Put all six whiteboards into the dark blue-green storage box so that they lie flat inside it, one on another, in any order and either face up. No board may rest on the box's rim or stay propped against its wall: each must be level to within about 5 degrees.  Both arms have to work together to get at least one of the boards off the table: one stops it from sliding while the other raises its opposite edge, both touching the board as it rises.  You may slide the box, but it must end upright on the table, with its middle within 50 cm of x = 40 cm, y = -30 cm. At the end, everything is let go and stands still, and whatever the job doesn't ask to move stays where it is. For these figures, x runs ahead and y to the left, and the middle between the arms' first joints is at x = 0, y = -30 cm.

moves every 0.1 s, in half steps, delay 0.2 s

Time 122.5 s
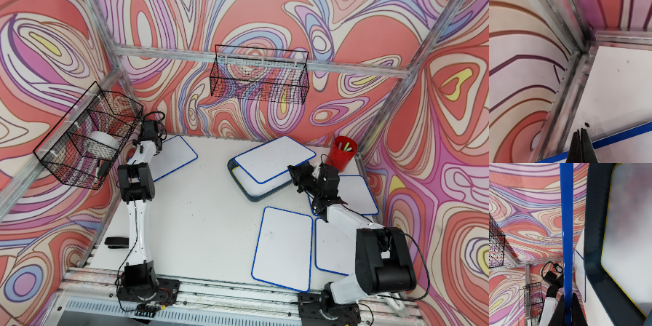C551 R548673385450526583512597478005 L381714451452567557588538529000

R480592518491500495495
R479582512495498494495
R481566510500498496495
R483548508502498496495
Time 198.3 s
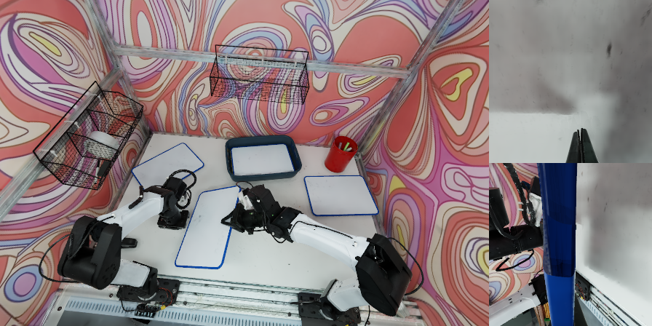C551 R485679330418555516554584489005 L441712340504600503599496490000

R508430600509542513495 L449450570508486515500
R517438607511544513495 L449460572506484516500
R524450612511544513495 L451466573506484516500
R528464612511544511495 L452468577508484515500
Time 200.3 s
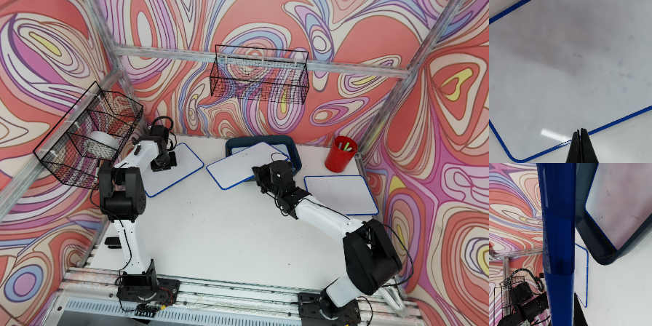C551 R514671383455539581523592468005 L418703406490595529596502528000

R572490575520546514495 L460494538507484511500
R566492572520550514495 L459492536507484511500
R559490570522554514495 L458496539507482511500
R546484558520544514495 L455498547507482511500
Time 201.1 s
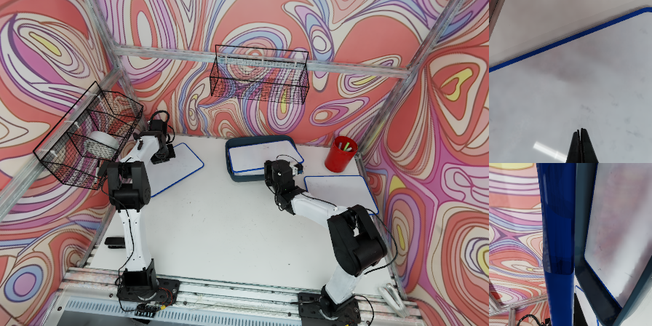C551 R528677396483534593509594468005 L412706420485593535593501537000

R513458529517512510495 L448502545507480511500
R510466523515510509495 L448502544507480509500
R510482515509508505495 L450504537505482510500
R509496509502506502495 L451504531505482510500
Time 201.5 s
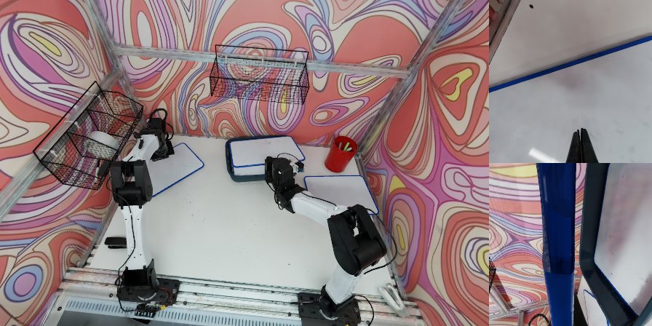C551 R529672398486526595504596474005 L408708428482591538591500541000

R504502504 L452506525503482510500
L454506521503480510500
L452504523503480512500
L452506521503480512500
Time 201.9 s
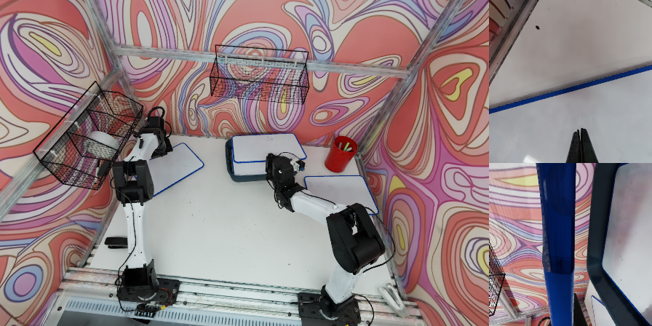C551 R530671400489525596503597475005 L405709433481589540589499545000

L452504521503480510500
L450506519505478510500
L449506517505476512500
L451504513507476511500
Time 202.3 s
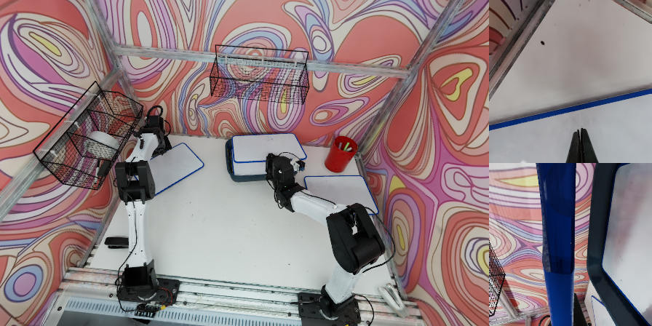C551 R530671400489525596503597475005 L402711437478588542587499548000

L453502513507478511500
L461496510507482509500
L465500508505484510500
L469506507503486510500
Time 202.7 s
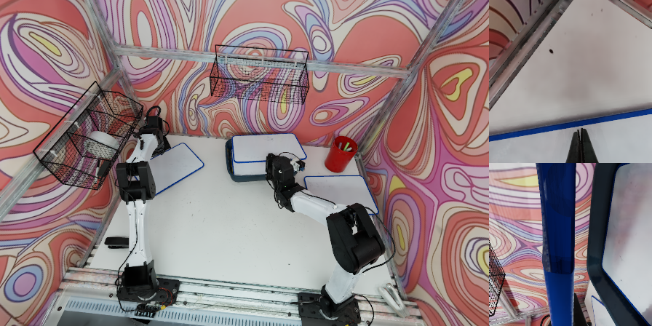C551 R530671400489525596503597475005 L399712439475587543585498553000

L470512505503488510500
L472518503501488510500
L472512501501488510500
L472512499499488508500
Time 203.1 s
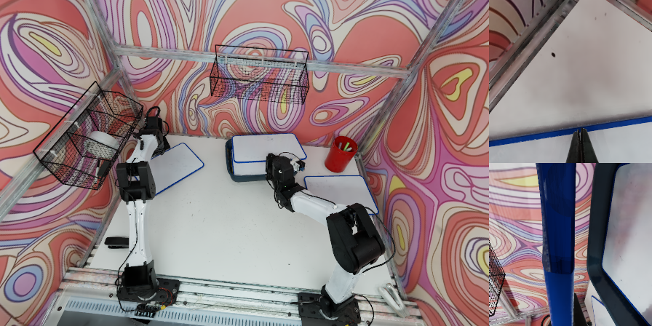C551 R530671400489525596503597475005 L398713440474586544584497554000

L473514495499488508500
L473514495497488508500
L473510495497488508500
L473508495497490508500
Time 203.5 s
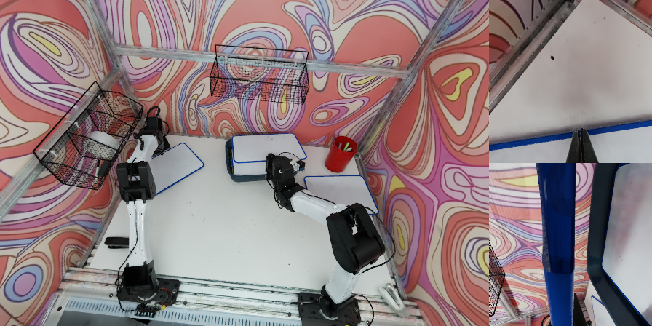C551 R530671400489525596503597475005 L398714440474586544584497555000

L478504496499490508500
L481496496501494506500
L490490499
L496492500
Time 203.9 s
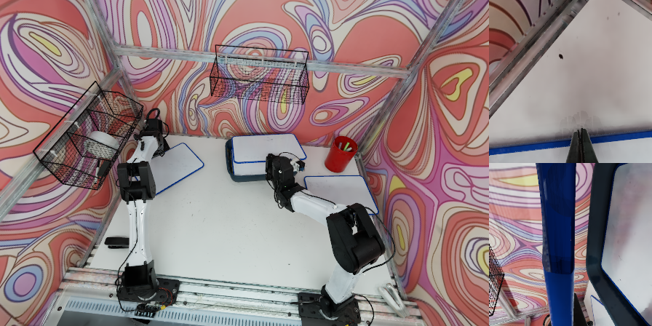C551 R530671400489525596503597475005 L395716440470586542582500558000

L500492502
L502492502
L504492502
L502494502
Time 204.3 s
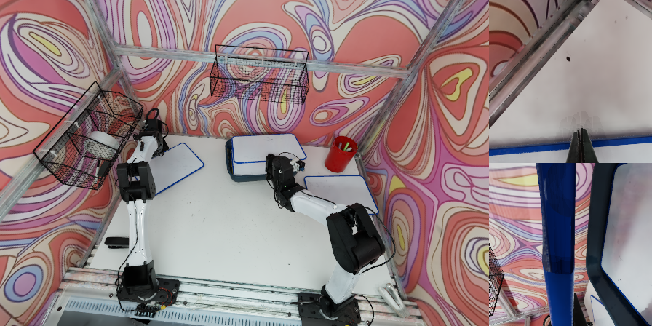C551 R530671400489525596503597475005 L394716439468585542581501559000

L502494502
L502494502
L504494500
L504496500
L502494500
L502492502
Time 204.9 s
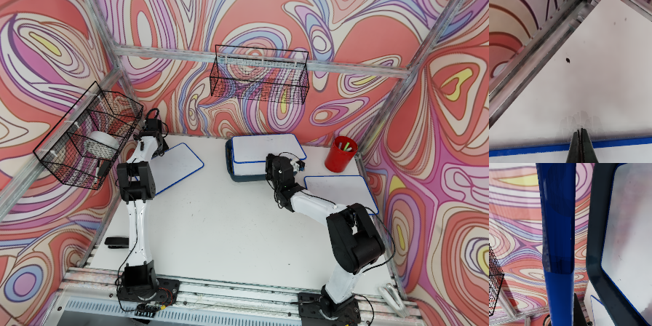C551 R530671400489525596503597475005 L394716439468585542581501559000

L502490502
L502490502
R498514520502496500495 L502490502
R498526542504494502495 L502490502
R495550553500494502495 L502490502
R497562553498496502495 L502490502
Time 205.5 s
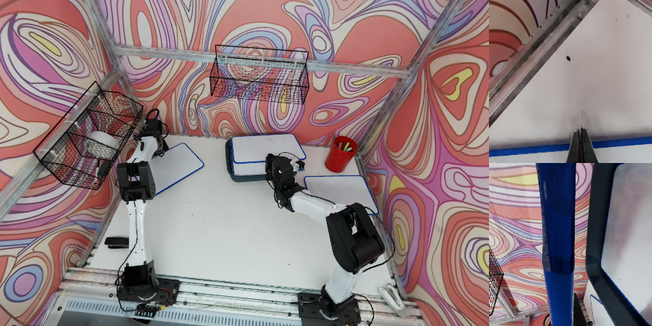C551 R530674401487526596503597474005 L394716439468585542581501559000

R496534535 L502492502
R493530529502498504495 L502494502
R495530531502500504495
R496538535502500504495
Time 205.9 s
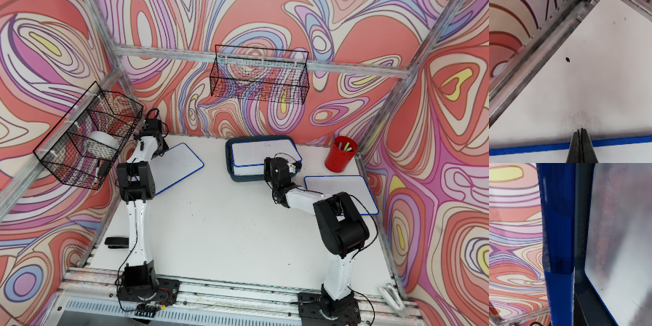C551 R530686406486532594505595468005 L394715439468585542581501559000

R501552532498502504495
R502544522498502504495
R502528518500502504495
R501500514496502504514
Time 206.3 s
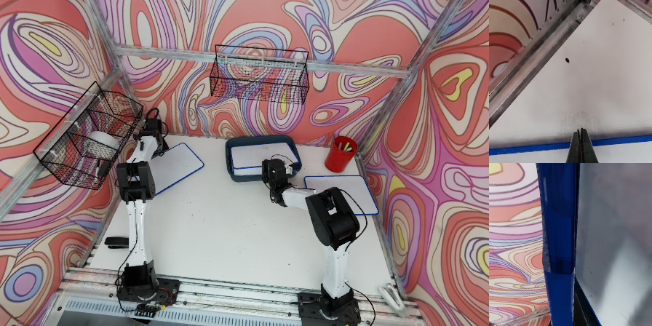C551 R529695410486535593506594465005 L394715440468585543581501559000

R503492510486502503513
R506498499472502501525 L500506498
R509514487455502497514 L502514496
R513522471443502496518 L502520496
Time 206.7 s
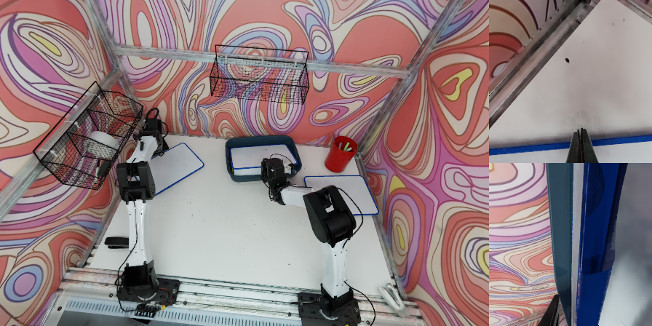C551 R528695412486536592505593464021 L394715440468585543581501559000

R516518458439502494510 L502524498
R519508448439502494512 L500520502
R522502439437502492507 L500520502
R524492437439504492508 L500524500
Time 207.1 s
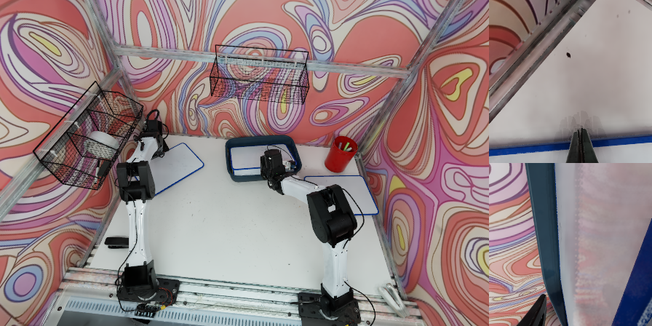C551 R527696412486554583507584446042 L394717439469585542581501559000

R524484435441504492500 L502526498
R525472433443504492505 L500520498
R527470431443504492500 L502518496
R535482428452492481496 L505516493
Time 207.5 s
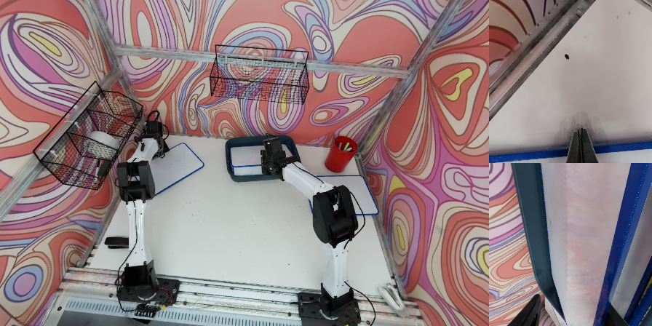C551 R527687409487572568509570429053 L394718440468584544581500559000

R540504423457480470495 L507516491
R561538407456470462491 L509518489
R572530398460464460494 L509522485
R566512415471470469500 L507522485
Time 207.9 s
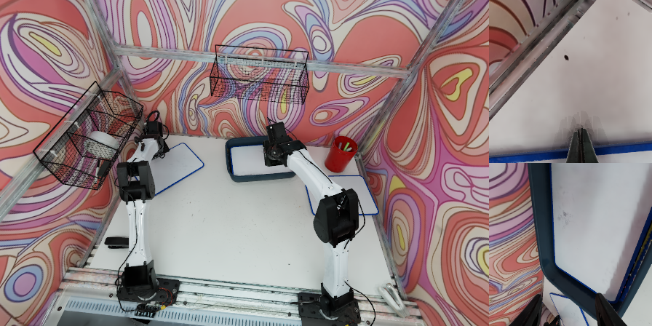C551 R530679404488580559519560422047 L394718440468584544581500559000

R571498412477468470494 L512522483494500499500
R573496412481464470494 L516522480494500499500
R564508419479470474500 L516522478494500499500
R570512422479468472494 L520524476492500499500
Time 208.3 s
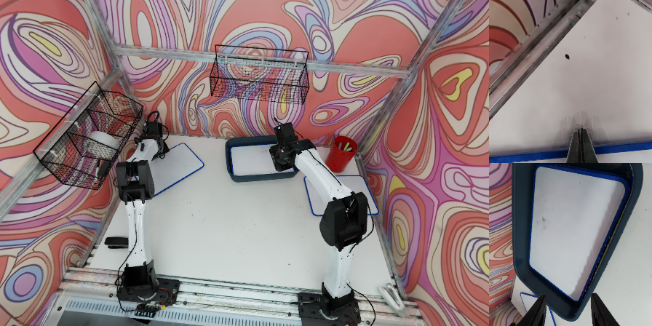C551 R538677397491584553535553423040 L394718439468584545581499559000

R575514424479464470494 L522524478492502499500
R565520427479468474500 L520526480494500499500
R573518426479468472494 L524526475494502499500
R575516428481464472494 L527526473492502499500
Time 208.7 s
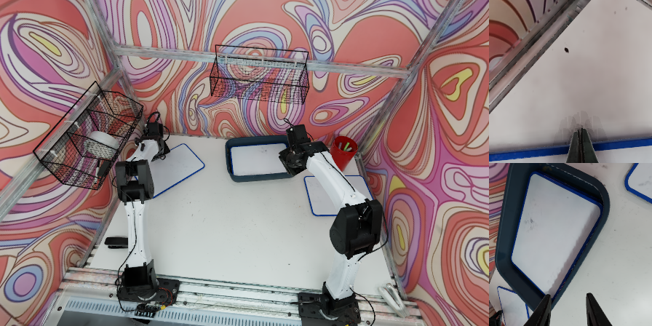C551 R549676389494587549554544428033 L396718437468584545581499558000

R564518433479468476500 L525528473492502499500
R571520432479466474494 L527530473492502499500
R575522432479464474495 L529530471492502499500
R564526435479468476500 L525530473492500499500
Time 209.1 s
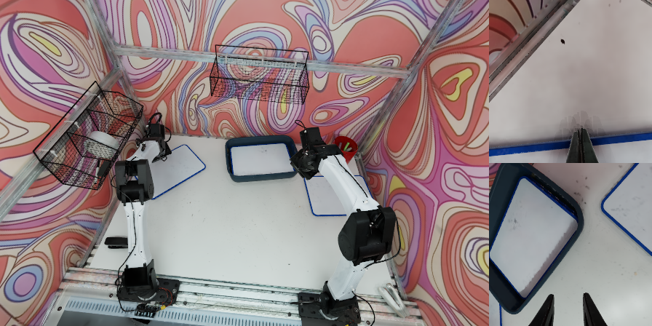C551 R559675385497588547568536436025 L398717436469583546582499557000

R572524436479466476494 L525530473492500499500
R572524440479462474494 L525530473492500499500
R560526442480468478500 L521530472492500499500
R569526445479466476494 L525532471492500499500
